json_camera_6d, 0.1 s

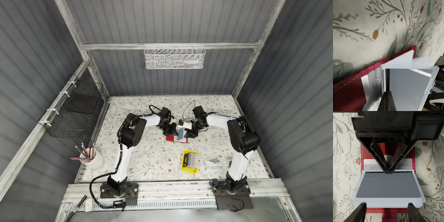R 136 155 946, -53 49 69, 16 -74 65, 52. L 75 167 977, 70 54 46, 70 -39 -60, 0. Camera 876, -1 -64 -77
{"right": {"position": [0.136, 0.155, 0.946], "rotation": [-0.835, -0.454, -0.309, 0.162, -0.741, 0.652], "gripper": 0.052}, "left": {"position": [0.075, 0.167, 0.977], "rotation": [0.147, -0.743, 0.653, 0.699, -0.389, -0.600], "gripper": 0.000}}

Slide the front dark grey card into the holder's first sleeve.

{"right": {"position": [0.130, 0.150, 0.945], "rotation": [-0.827, -0.454, -0.332, 0.154, -0.750, 0.643], "gripper": 0.052}, "left": {"position": [0.075, 0.168, 0.978], "rotation": [0.146, -0.742, 0.654, 0.702, -0.388, -0.597], "gripper": 0.000}}
